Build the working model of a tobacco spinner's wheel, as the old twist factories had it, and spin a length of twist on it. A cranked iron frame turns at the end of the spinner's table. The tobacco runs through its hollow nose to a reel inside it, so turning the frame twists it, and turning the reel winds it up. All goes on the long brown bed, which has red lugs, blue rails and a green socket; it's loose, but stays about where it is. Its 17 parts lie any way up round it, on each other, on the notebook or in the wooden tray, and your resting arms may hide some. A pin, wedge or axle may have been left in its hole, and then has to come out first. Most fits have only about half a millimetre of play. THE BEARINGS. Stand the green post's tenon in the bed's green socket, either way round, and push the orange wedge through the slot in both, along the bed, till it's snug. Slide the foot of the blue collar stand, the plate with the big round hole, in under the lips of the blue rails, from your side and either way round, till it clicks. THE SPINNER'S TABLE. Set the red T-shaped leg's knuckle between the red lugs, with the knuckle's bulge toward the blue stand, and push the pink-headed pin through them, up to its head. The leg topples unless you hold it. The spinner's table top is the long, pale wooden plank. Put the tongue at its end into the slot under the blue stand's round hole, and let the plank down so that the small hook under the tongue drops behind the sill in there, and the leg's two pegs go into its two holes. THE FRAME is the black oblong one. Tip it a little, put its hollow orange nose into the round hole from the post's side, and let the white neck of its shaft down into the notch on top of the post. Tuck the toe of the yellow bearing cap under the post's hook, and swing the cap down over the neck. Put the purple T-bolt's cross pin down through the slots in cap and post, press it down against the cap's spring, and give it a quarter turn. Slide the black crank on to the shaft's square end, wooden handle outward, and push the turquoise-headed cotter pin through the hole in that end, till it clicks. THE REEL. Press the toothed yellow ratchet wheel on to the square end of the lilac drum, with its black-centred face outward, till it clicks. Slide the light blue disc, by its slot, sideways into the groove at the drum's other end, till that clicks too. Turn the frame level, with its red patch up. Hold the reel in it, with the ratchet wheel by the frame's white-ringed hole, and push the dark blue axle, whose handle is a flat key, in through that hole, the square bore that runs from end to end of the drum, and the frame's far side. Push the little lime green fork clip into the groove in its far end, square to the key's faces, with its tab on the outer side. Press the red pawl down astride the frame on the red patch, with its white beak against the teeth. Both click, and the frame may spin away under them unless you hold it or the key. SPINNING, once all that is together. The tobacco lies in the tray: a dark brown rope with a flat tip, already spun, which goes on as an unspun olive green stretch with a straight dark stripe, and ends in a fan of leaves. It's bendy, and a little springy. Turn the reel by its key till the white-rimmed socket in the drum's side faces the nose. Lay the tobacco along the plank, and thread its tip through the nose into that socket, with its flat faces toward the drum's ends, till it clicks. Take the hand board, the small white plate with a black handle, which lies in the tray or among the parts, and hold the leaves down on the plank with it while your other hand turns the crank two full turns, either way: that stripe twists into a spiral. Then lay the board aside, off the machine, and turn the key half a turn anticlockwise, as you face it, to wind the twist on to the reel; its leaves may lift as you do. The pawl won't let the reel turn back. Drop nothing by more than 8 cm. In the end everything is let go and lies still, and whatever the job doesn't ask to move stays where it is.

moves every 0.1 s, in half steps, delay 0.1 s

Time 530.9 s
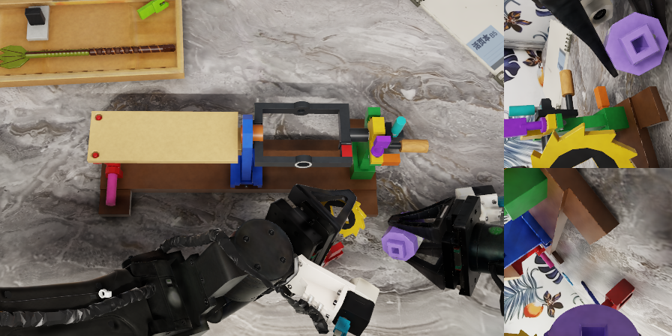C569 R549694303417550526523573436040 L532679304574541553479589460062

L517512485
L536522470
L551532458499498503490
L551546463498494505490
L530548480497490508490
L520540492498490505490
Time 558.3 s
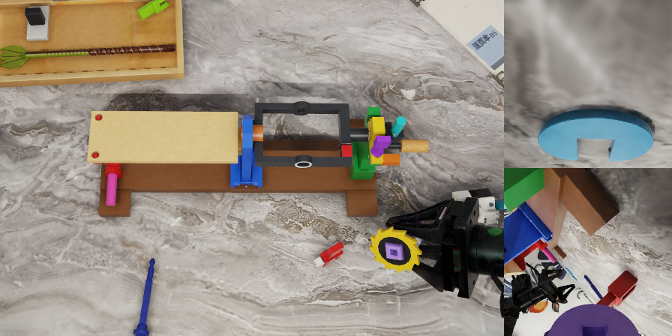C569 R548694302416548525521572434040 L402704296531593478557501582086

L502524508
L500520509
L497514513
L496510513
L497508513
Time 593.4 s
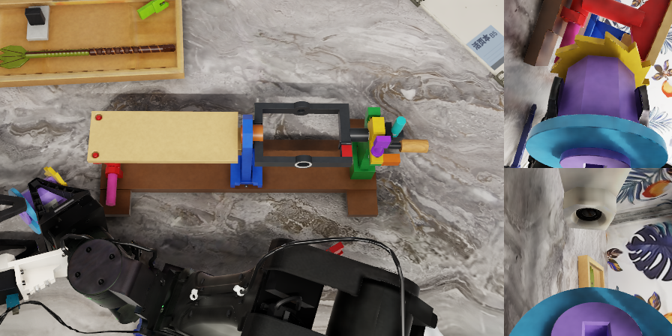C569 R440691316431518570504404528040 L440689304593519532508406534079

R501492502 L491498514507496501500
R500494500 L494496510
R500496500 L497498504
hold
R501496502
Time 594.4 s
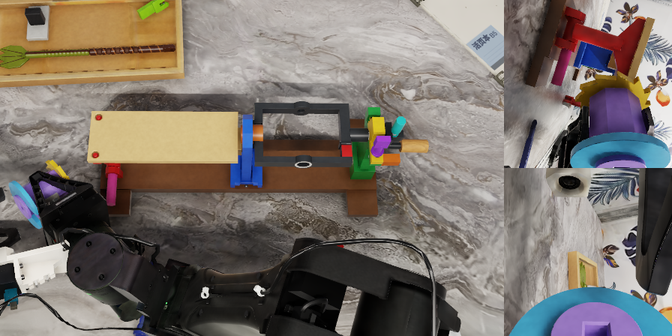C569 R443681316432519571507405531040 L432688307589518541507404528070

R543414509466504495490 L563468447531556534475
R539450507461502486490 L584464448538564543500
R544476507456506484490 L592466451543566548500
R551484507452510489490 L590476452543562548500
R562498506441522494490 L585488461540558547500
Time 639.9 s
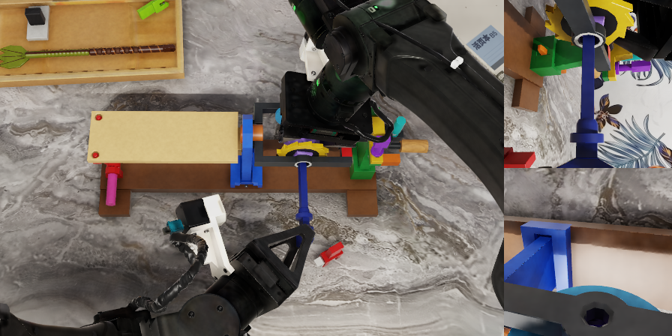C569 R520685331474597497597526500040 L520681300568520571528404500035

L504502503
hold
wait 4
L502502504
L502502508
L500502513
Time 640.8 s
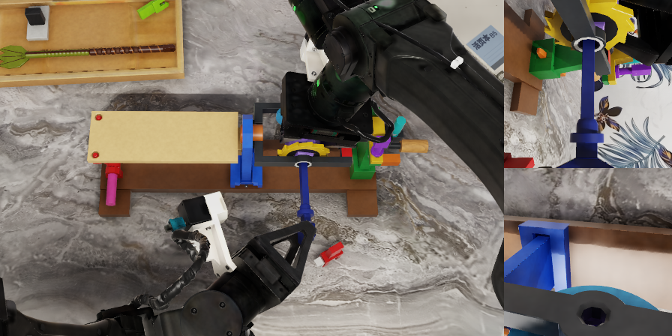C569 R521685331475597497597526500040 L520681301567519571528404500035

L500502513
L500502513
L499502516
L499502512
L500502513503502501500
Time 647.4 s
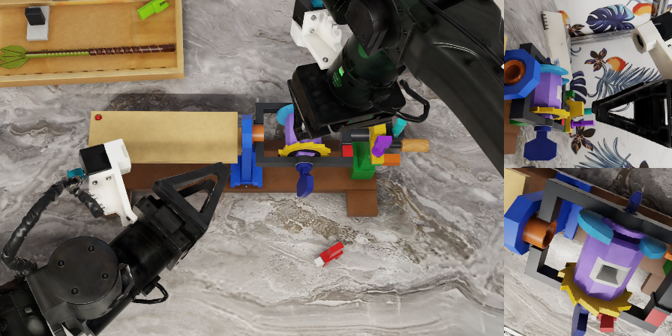C569 R524665325479598496590521538046 L494662311565511575521402496052

R512480462512428494495 L454514481489512514500
R509488466510428493495 L481534481488512515500
R510500468509428491495 L502544481489512514500
R509510466507426492495 L505540484490510512500
R511516465507426492495 L504524487494508505500
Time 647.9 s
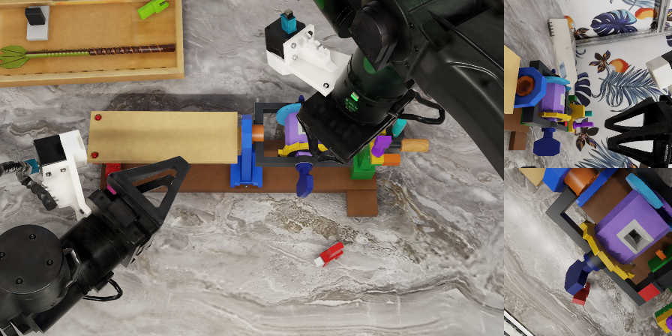C569 R526661319484599496567514573037 L486660310566516573526403499052

R511516465507426492495 L503510487498506501500
R509518466508426494500 L500506491
R508520467508426494500 L499504494
R507522470508426494500
R504522473509428495500
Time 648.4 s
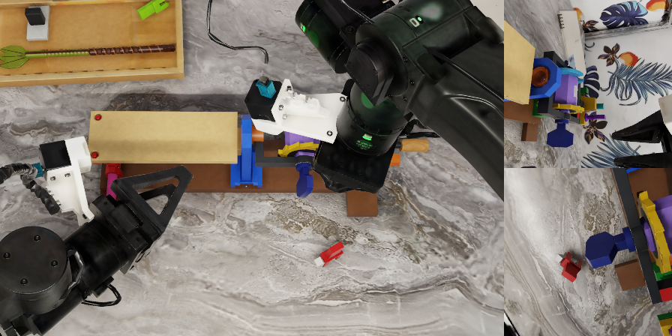C569 R529664312491599494531509595032 L486662309567519571528404500052

R502524474509428495500
R503524476509428495500 L500496500
R502524479509428495500 L500496500
R502526481509428495500
R502528483509428495500
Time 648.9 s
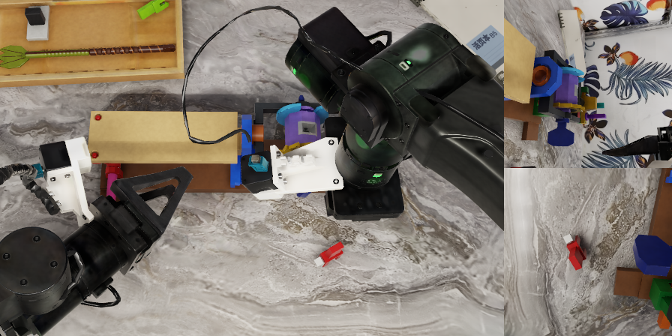C569 R530668306497600495489504599032 L486662309568519571528404500052

R501530484509426495500
R501542484507440496500
R502554481505454497500
R500576487504470498500
R495590494503482501500
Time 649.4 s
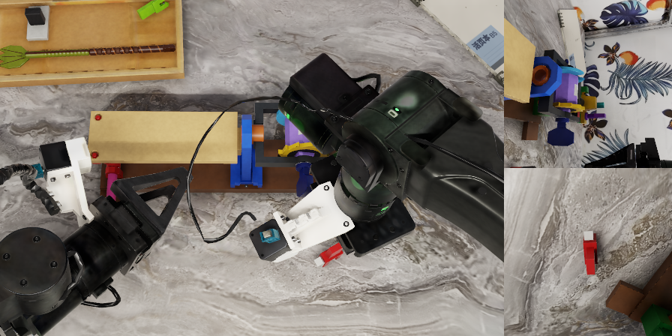C569 R532676301501600498455502589032 L486662309568519571528404500052

R489600505504490503500
R485602510505494504500
R480570515505496506500
R482542514505496504500
R484520513
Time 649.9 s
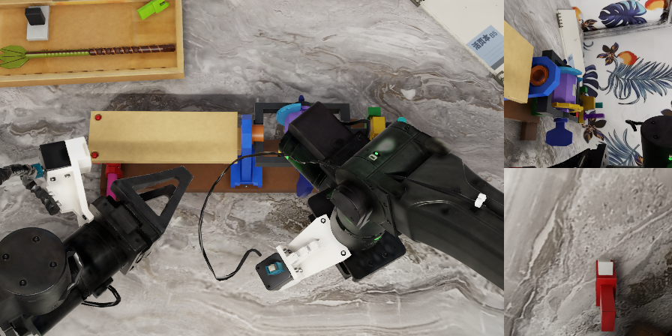C569 R533692299501600499451501587032 L486662309568519571527404499052

R489516505
R495516498
R498516496495498496500
R500514496495498496500
R502510495
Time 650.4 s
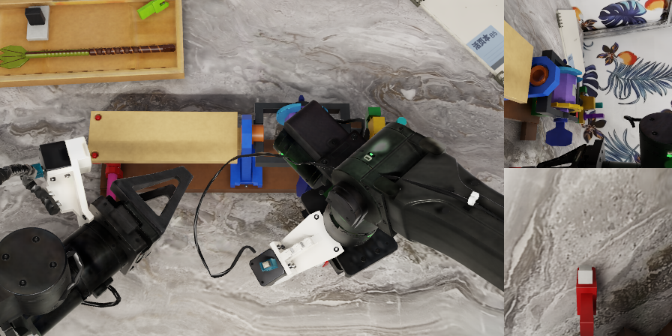C569 R531694301500600500450500586032 L486662309568519571527404499052

R501506497
hold
hold
hold
hold
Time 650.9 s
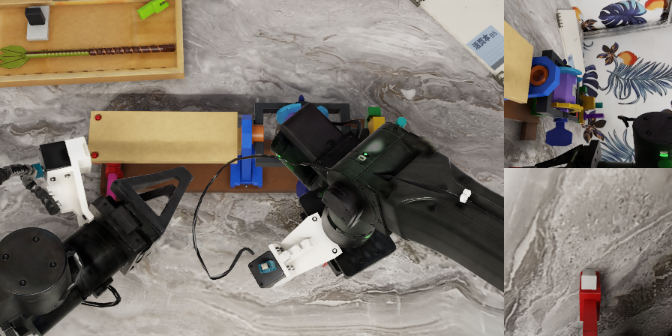C569 R531694301500600500449500586032 L486662309568519571527404499052

hold
R502512499497500504500
R502522499495500507500
R502528499494500510500
R497524504495500512500
R494518505496500513500
R491510505497498513500
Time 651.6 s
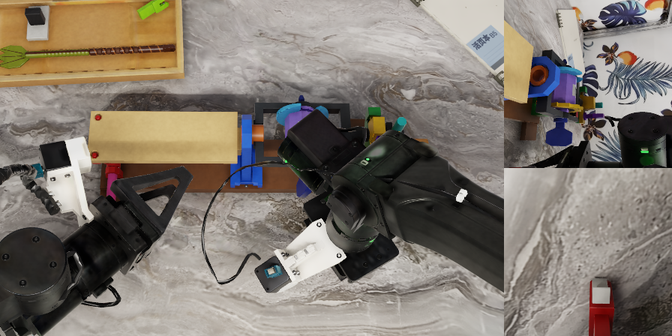C569 R533699300499600497449502586032 L486662309568519571527404499052

R490510503498500510500
R491512500497500508500
R491516500498500505500
R494512501
R494506501
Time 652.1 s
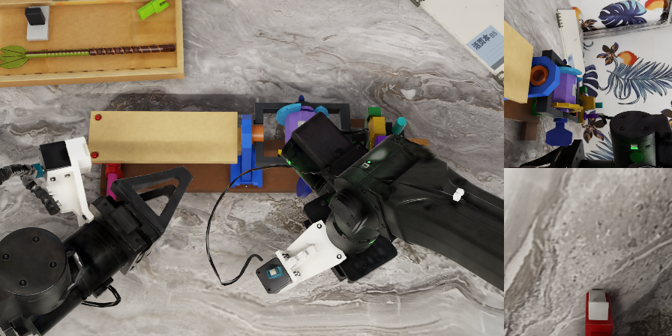C569 R532702300497600497448501585032 L486662309568519571527404499052

R495500503498502505500
R494498501498502505500
R496498500
R495498498
R496498500
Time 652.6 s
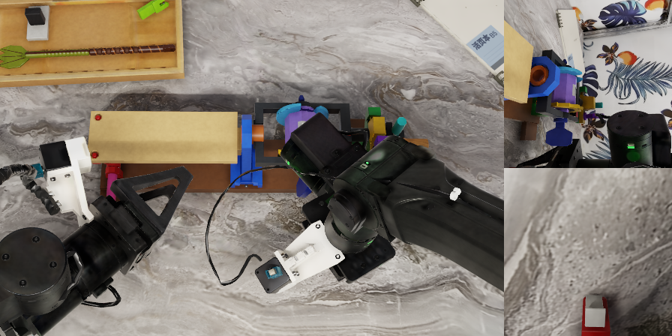C569 R532702300496600497448500585032 L486662309568519571527404499052

hold
hold
hold
R500498500500500500468
R500498500500500500468
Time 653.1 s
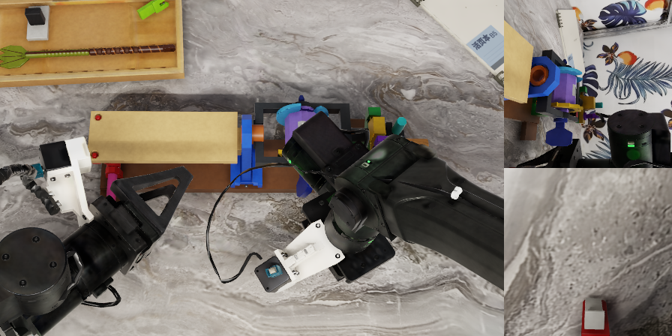C569 R531702300495600496448501585022 L486662309568519571527404499052

R500498500500500500487
R500498500500500500494
R500498500500500500494
R500498500500500500494
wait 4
R501464502 L519514477508506525495
R502430504 L537528454518510549495
R510414520504514498494 L548540440525512570492
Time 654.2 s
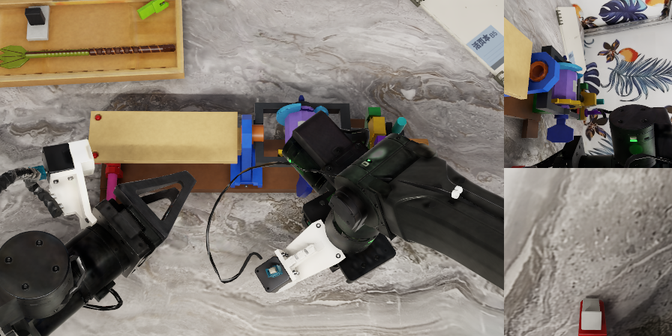C569 R531701300495600495448502586007 L489663306569520569531405496049

R522414529505526497494 L542540447532506580492
R541432540506542490494 L535540455537500585492
R552448550506552486494 L530542458539498588492
R556454557510558484494 L526544462539498590492
R558458560509560482494 L522542464541498589494
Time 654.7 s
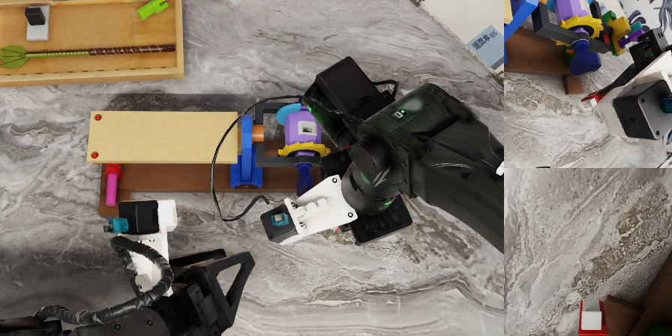C569 R536685310495600502469497595007 L504672288564542565571436471034

R561462557509562482494 L519536477541498589500
R564464550509562482494 L519532488541500589500
R573462537503560489494 L518522522536484583500
R577458528498558496494 L520516548530470577500
R585456517496556502494 L518506579526458568500
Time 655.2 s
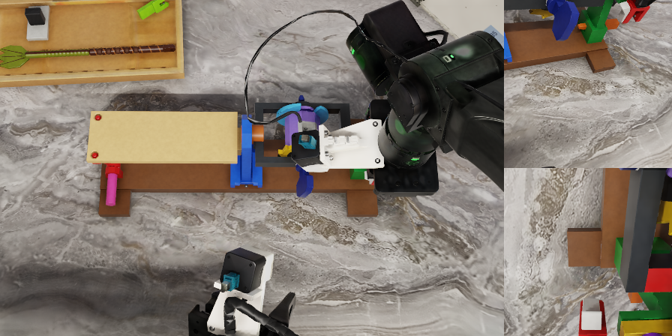C569 R548677320502600506507494600007 L516677284541553574591483462032

R584456506495554507494 L507500597521454563500
R581456496494552510494 L493492609520452557500
R578450494496550513494 L489490605519456555500
R548458493499534512494 L485492589516460553500
R519470493502518508494 L484494578515464551500
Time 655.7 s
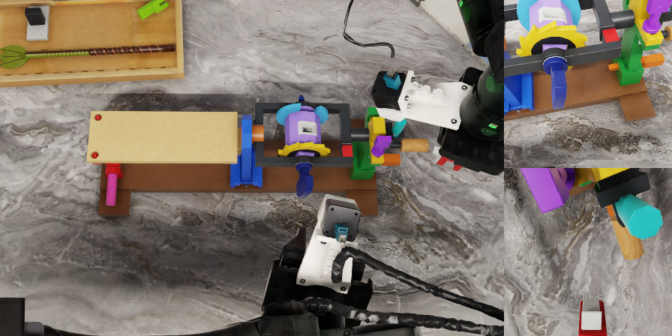C569 R565671322499600501538499592007 L525677300510554584598508483032

R495480491502506504494 L473494552512474541500
R490484494 L462494531510484533500
R493484499 L455494514508490525500
R494484501 L467490510509492518500
R496486502 L474490511507494514500
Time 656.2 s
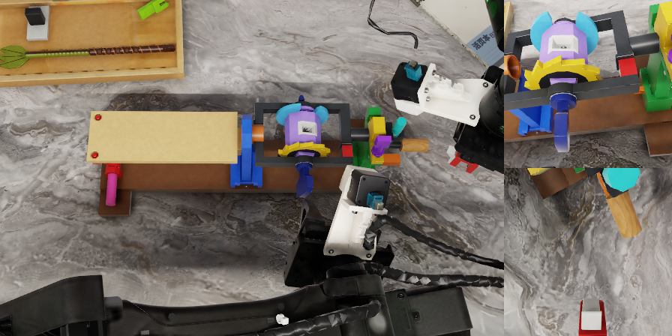C569 R567669321497600500543501590007 L526677307493552585597523494032

R498490501 L479492511508494512500
R500496500 L482494509505496511500
L486498507504496507500
L491502505501498506500
L496502502
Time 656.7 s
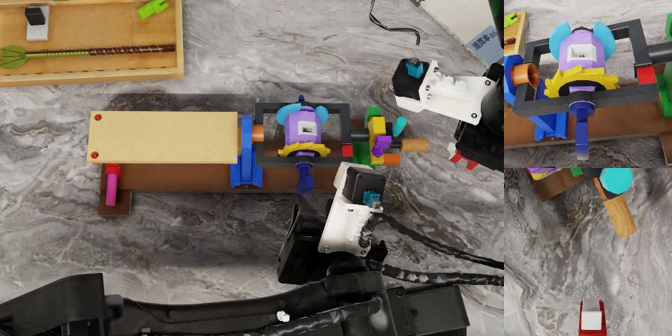C569 R567668321497600502544499590007 L523676308488548587596527498032

hold
hold
hold
L501508511
L499512521501498497500
L498516526
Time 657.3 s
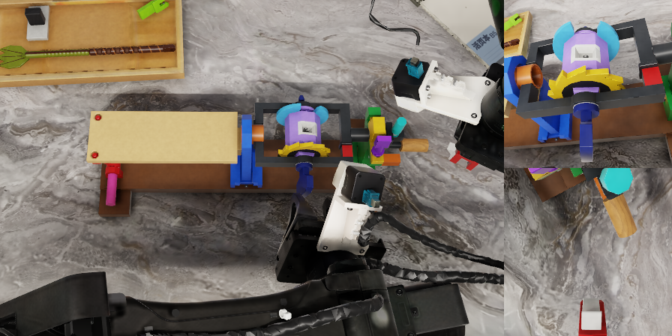C569 R567668321497600502544499590007 L523676309488548587596527498032

L497520524
L498522519
L501516511
L502516508
L498518510
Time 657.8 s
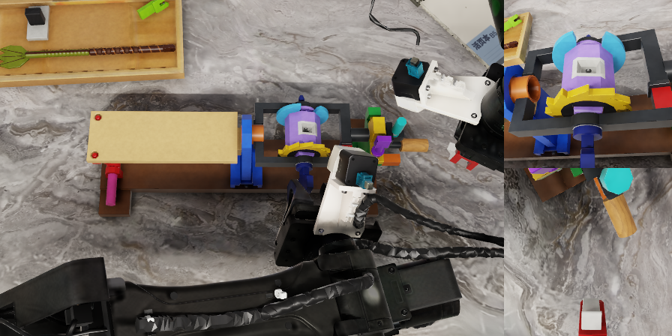C569 R567668321497600502544499590007 L522677313487548587596526500032

L497520513
L497516513
L500512509
L501510502
L500510500
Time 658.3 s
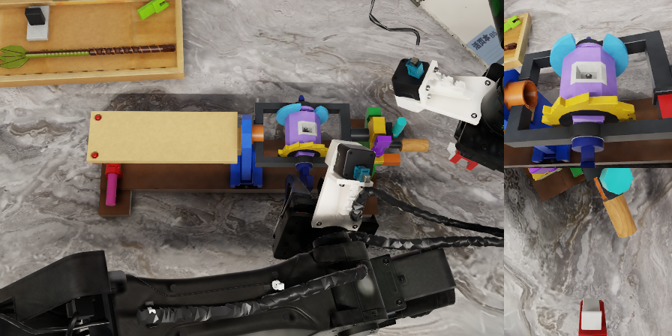C569 R567668321497600502544499590007 L522679316487548587596527500032

L499510498
L499510498
L499506498
hold
hold
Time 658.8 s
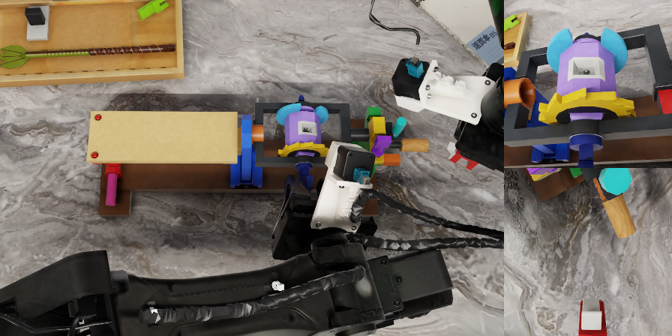C569 R567668321497600503544499590007 L522680316487548587596528499032

hold
hold
L499498498499498498468
L499498498499498498468
L499498498499500498488
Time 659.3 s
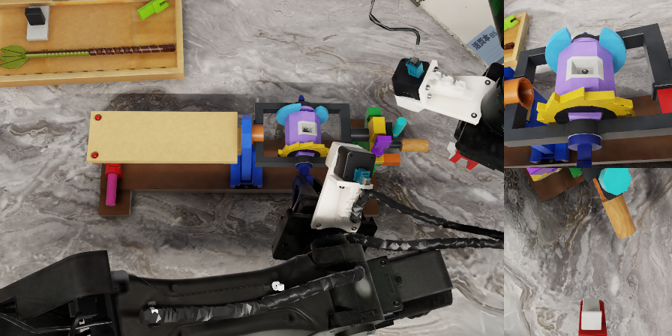C569 R567668321497600503544499590007 L522680316487548587596528499010

L502498499499500498493
L502500499499500498493
L502498499499500498493
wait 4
L502500499500500482493
L502500499499500467493
L499500498499500454493
L504500500497500445493
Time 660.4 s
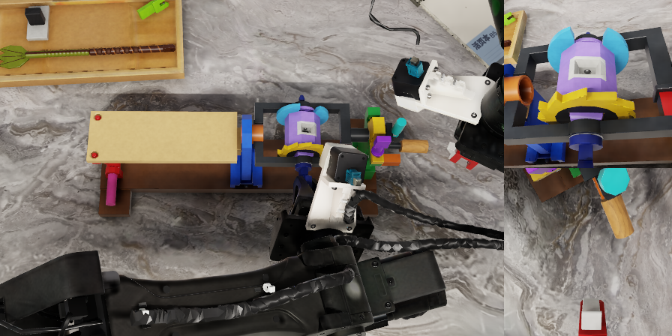C569 R567668321497600503544499590007 L522680316491548587598520500007

L505500502498500445493
L505500502498500445493
L505500504498500445493
L506498504498500443493
L505498504498500443493
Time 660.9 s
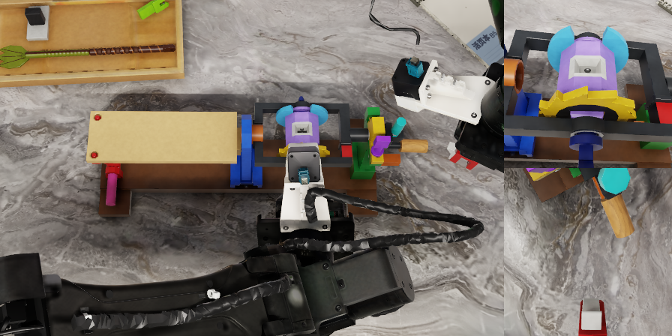C569 R567668321497600503544499590007 L521680315507549587599486499007

L505500504498500445493
L505500504498500443493
L505500504499500442493
L505500504499500442493
L505500504499500442493
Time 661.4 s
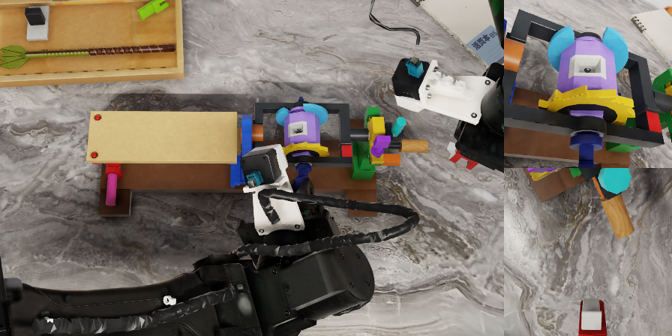C569 R567668321497600503544499590007 L521680315523544587589454499007

L505500504499502442493
L505500504499502442493
L505498504498502440493
L504498503498502440493
L504498503498502440493
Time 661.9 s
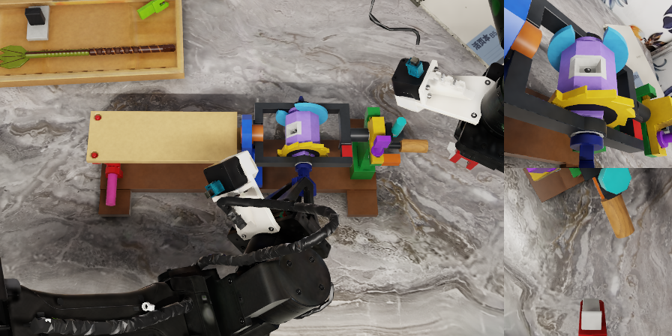C569 R567668321497600503544499590007 L520681315538532587565424499007

L505498502498502440493
L506498504498500440493
L506500504500500439493
L505498504500500439493
L504498503500502439493
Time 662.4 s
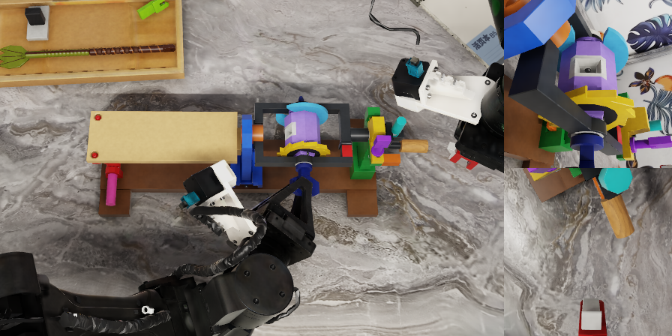C569 R567668321497600503544499590007 L520681315546518587537407500007

L502498504500502439493
L501498502500502439493
L501498502501502454493
L501498502501504470493
L501498502500504482493
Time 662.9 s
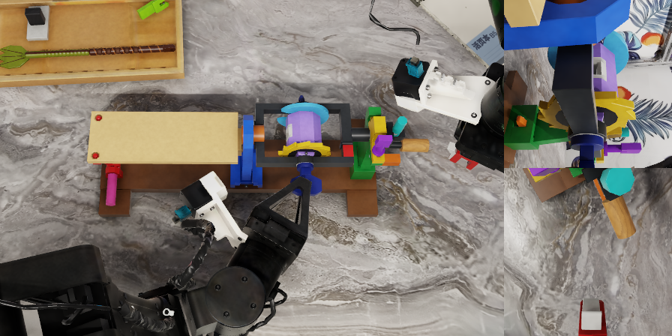C569 R567668321497600503544499590007 L521681316548504587510400500007

L501498502499504489493
L501498502501504493493
L501500502501504493493
hold
hold
